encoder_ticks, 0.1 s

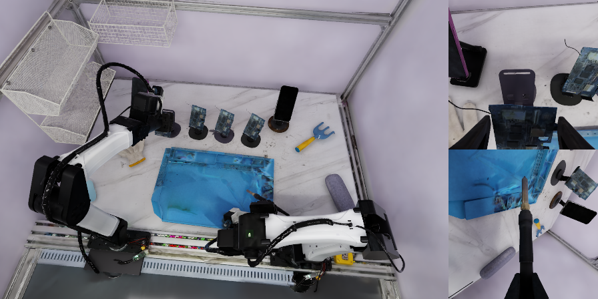R joints 92 75 55 -92 47 3, 113 -168 171, 74 -22 -64, 68 26 69, 11. L joints -14 87 61 -19 -7 -6, 416 214 157, 71 -7 -70, -10 -99 0, 62. Camera -127 -37 889, 50 2 -86, 8 -100 3
3093,2902,2676,1003,2583,2079,11,1886,3040,2740,1837,1966,1985,62

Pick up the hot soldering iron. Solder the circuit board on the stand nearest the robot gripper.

3092,2906,2677,1007,2582,2080,0,1900,3023,2749,1861,1962,1967,57
